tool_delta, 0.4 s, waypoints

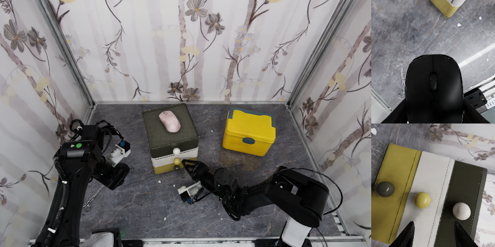R 14 753 399, -74 12 66, -24 -97 -9, 50. L -244 696 318, 10 98 17, 85 0 -52, 60. Camera 886, 1 78 63, 100 -1 0

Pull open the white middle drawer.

R510481499503496502500 L500500500500500500486
